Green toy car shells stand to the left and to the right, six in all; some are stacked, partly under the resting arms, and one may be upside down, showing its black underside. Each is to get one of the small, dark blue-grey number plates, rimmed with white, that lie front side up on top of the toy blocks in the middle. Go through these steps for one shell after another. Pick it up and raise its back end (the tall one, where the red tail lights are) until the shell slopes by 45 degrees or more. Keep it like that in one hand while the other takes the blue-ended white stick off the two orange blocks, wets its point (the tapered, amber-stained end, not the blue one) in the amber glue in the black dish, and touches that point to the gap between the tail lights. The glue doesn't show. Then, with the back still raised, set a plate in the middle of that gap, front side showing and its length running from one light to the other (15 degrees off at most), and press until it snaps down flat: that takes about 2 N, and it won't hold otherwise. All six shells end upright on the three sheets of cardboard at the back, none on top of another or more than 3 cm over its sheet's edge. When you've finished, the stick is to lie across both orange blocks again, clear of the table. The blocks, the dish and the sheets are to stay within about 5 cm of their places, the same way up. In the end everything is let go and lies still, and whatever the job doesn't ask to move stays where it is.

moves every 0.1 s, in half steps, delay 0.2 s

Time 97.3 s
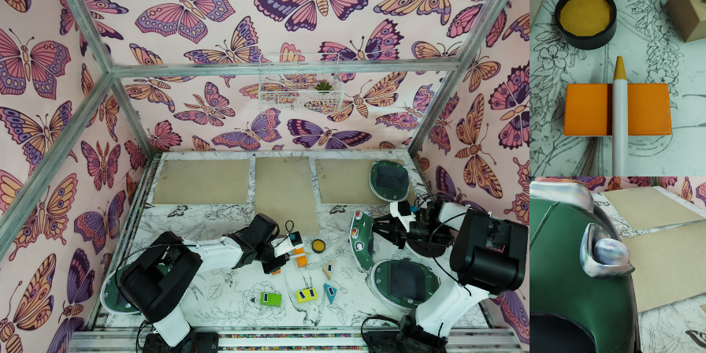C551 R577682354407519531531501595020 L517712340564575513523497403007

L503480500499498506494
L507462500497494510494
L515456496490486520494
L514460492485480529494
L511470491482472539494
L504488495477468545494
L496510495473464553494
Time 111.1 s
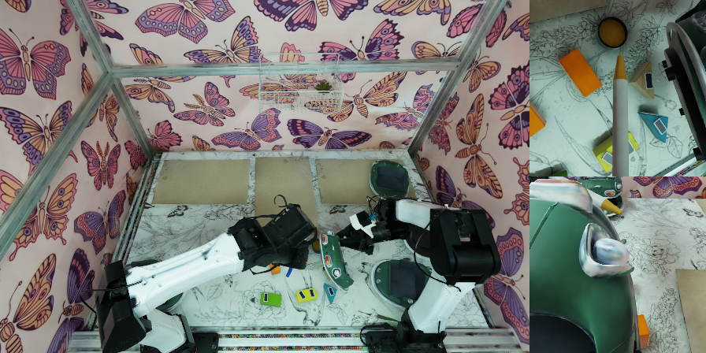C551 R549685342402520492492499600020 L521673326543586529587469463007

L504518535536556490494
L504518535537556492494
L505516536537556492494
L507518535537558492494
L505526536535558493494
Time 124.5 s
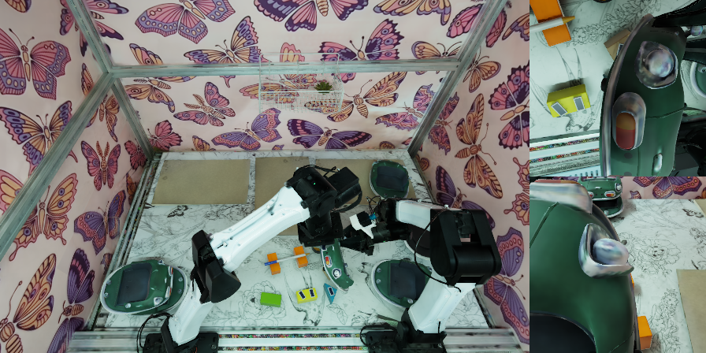C551 R549685342402519492492500600020 L537665328525597496597475502011

L507486500
L504488499
L503494500
hold
hold
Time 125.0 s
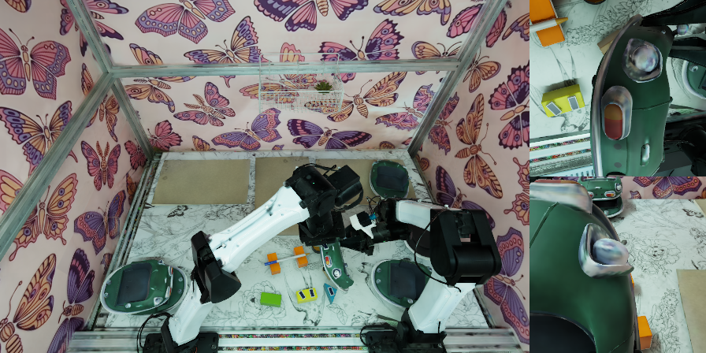C551 R549685342402519492492500600020 L538663328527596497596473501011

L502508499
L503514498
L505522496
L506520498
L507510500
L507504500502500493490
L504498499502500493490
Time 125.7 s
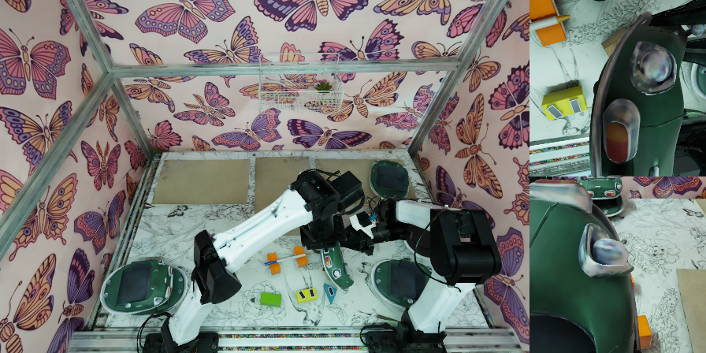C551 R549686342402520492492499600020 L538668327524597495597476502011

R500496500 L504500499502498493490
R500496500 L504500499502498493490
R500496500 L506504501
R499496498 L506504501
R499496498 L506504501
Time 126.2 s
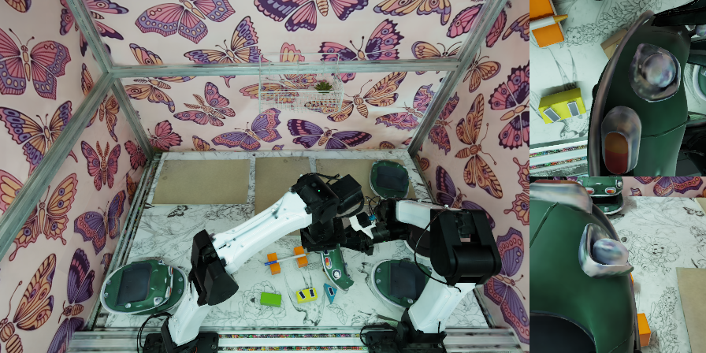C551 R549686342403521492491498600020 L539669327525597496597475502011

R499496498 L506502501
R500496500 L506502501
R499496498 L506502501
R499496498 L506502501
R497496500 L506502501
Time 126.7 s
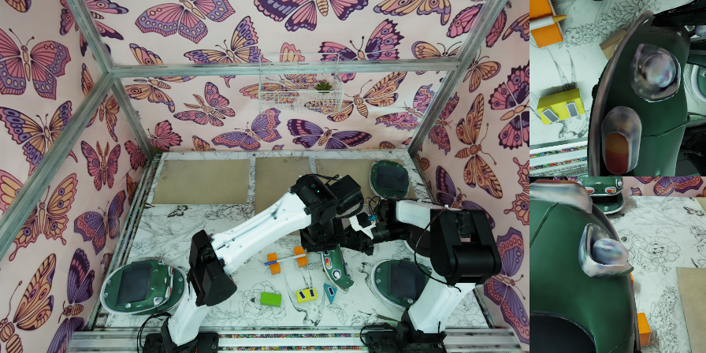C551 R549686342403521492491498600020 L539670327526597496597475502011

R500496500 L506502501
R500496500 L504502499
R497496500
R497496500
R497496500
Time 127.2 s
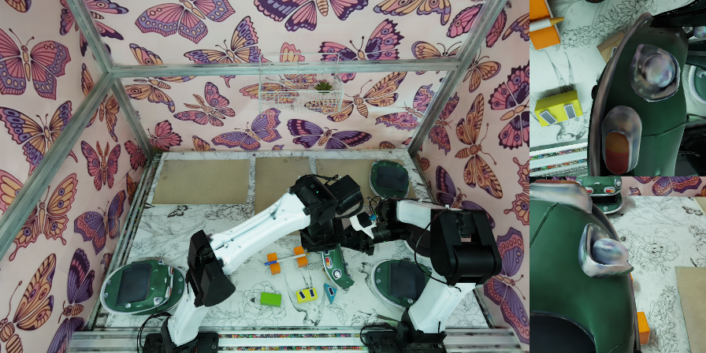C551 R550686342402521492492499600020 L539669327527596497596474502011

R497496500
R497496500
R497496500
hold
R498496501
R498496501 L497498500
R498496501 L492494499
R498496501 L492494499
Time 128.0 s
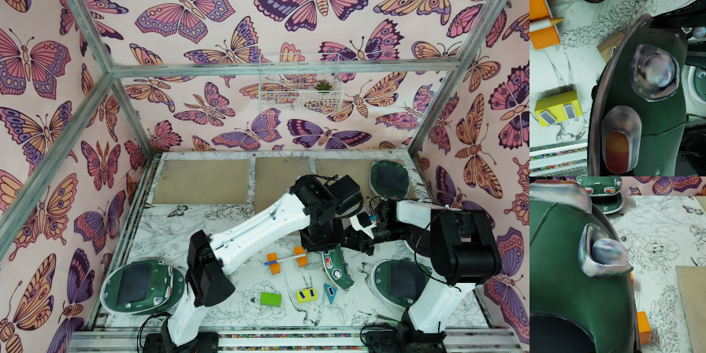C551 R550686342402521492492500600020 L539669327527596497596473502011

R498496501 L493494500
R500496503 L493496500500502503514
R500496503 L493496500500502503514
R500496503 L493496500500502503512
R501498504 L487498500
R501498504 L487500500
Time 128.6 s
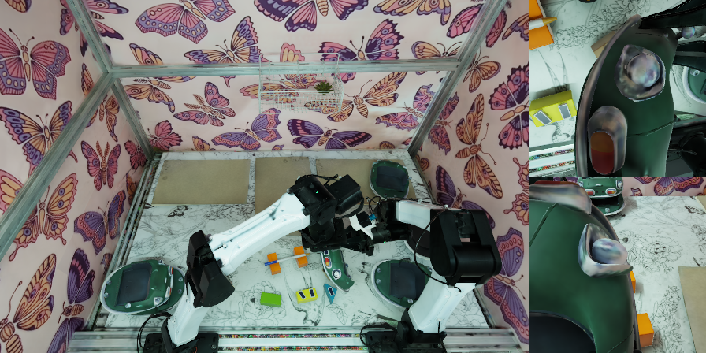C551 R549686341402520492492501600020 L540669327529596497596471502023

L488500501
R502502503 L484498499
R502506503 L483494498
R504506502 L479486496
R504508502504498495490 L475478494495502504500
